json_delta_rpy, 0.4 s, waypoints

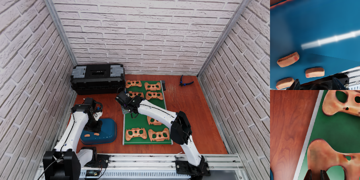R 326 115 116, 47 13 -87, 36 -93 5, 13. L 152 301 110, -4 -8 -100, -15 -99 8, 42. Camera -110 72 900, 60 1 -80, 6 -100 4

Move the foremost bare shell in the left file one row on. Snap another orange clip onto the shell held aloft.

{"right": {"position": {"x": 28.5, "y": 5.2, "z": -46.6}, "rotation": {"roll": 4.1, "pitch": 0.0, "yaw": -16.7}, "grip": 0.00}, "left": {"position": {"x": -5.4, "y": -0.2, "z": -1.3}, "rotation": {"roll": -0.3, "pitch": 1.8, "yaw": 0.3}, "grip": 0.44}}
